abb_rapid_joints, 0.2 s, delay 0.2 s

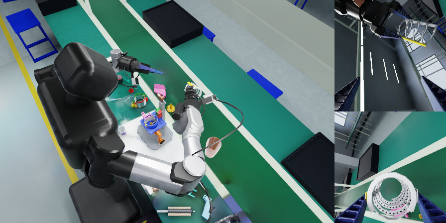R joints -67 -60 70 -105 -23 22 32, 538 -28 300, 71 57 -41, 1 -59 -80, 72. L joints -12 41 -2 -79 147 66 -37, 432 179 336, 43 -89 14, 63 19 -75, 97. Camera 26 -536 1228, 29 45 -84, 83 -55 0
T_ROB_R: MoveAbsJ [-67.4,-60.3,69.6,-105.1,-23.2,21.8,32.0], vmax, fine, tool0;
T_ROB_R: g_MoveTo 72.3;
T_ROB_L: MoveAbsJ [-12.3,41.4,-1.9,-79.4,146.5,65.5,-36.8], vmax, fine, tool0;
T_ROB_L: g_MoveTo 96.7;

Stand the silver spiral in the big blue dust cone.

T_ROB_R: MoveAbsJ [-52.5,-53.0,54.0,-99.8,-7.8,7.9,32.2], vmax, fine, tool0;
T_ROB_R: g_MoveTo 57.5;
T_ROB_L: MoveAbsJ [-13.3,35.4,-0.5,-80.4,151.3,54.8,-43.7], vmax, fine, tool0;
T_ROB_L: g_MoveTo 95.7;
